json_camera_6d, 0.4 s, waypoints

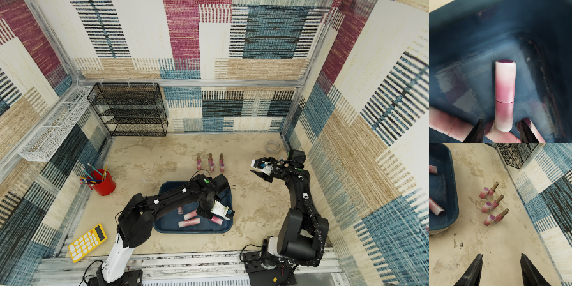R 181 105 851, -73 -13 67, 31 -94 15, 44. L -22 320 852, 8 69 72, -40 68 -61, 40. Camera 911, 2 -66 -75
{"right": {"position": [0.181, 0.105, 0.851], "rotation": [-0.607, -0.317, -0.729, 0.310, -0.939, 0.150], "gripper": 0.044}, "left": {"position": [-0.022, 0.320, 0.852], "rotation": [0.912, 0.244, -0.329, -0.403, 0.684, -0.609], "gripper": 0.040}}

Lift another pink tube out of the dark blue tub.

{"right": {"position": [0.181, 0.105, 0.851], "rotation": [-0.607, -0.317, -0.729, 0.309, -0.939, 0.150], "gripper": 0.044}, "left": {"position": [-0.025, 0.342, 0.873], "rotation": [0.913, 0.243, -0.327, -0.401, 0.674, -0.620], "gripper": 0.041}}
